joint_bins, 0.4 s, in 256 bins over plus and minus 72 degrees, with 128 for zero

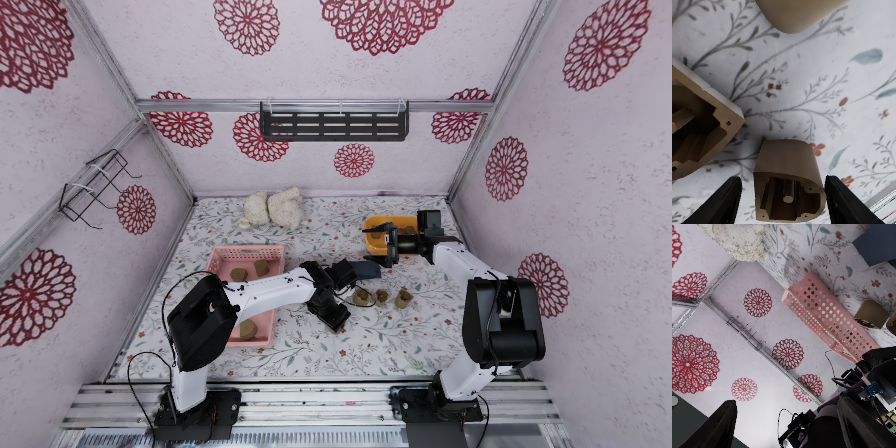R joints 0 99 64 -15 -72 86, 375 -139 193, 19 95 -25, -71 -4 -70, 72. L joints -54 117 83 -52 11 -14, 209 -33 36, -9 -18 -98, -65 -74 20, 59. Camera -52 -41 799, 64 -1 -77, -1 -100 0

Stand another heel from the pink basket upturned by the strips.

128 128 128 128 128 128 211 132 115 127 117 126 124 193
